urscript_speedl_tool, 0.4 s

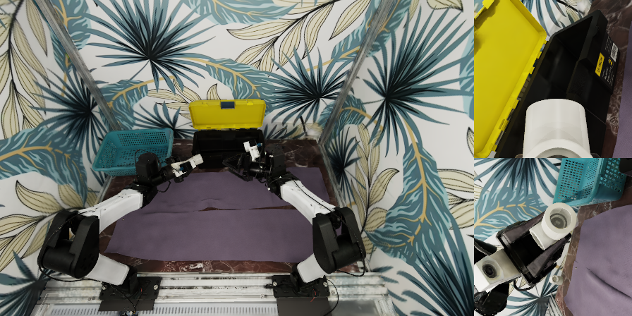R -21 634 478, -94 19 28, 26 93 24, 73. L -171 667 524, 73 21 65, 37 68 -63, 37. Camera 891, 1 77 63, 100 -1 0

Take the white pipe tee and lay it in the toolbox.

speedl(in_tool([0.000, 0.000, 0.000, 0.00, 0.00, 0.00]), a=5) # right
rq_move(51) # right
speedl(in_tool([0.032, 0.026, 0.011, -0.08, 0.16, -0.04]), a=5) # left
rq_move(169) # left
